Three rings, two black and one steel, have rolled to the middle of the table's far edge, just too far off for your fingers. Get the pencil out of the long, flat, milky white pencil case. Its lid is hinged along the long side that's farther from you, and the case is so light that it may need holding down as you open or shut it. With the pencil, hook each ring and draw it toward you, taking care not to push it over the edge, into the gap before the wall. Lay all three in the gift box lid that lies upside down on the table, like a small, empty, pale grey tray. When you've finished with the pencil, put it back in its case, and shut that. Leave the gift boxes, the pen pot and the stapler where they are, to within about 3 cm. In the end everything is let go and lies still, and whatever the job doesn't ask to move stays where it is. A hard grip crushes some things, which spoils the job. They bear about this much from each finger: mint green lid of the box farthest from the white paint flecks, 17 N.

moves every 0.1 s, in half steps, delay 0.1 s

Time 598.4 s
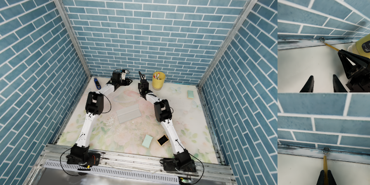C551 R512705454494524597600497507006 L483700442563546562576450460030

R508506501
R508504501
R508504501
R506504502
R506504502
R506504502
R504504502
R504504502
R504504502
R504504502
R504504502
R504504502
R502504502
hold
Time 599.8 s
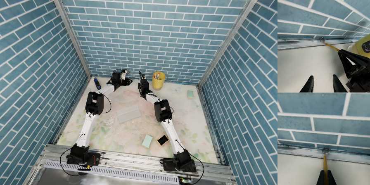C551 R512705454494524597600497507006 L483700442563546562576450460030

hold
hold
hold
hold
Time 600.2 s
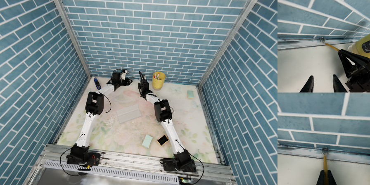C551 R512706454495523597600497506006 L483700442563546562576450460030

hold
hold
hold
hold
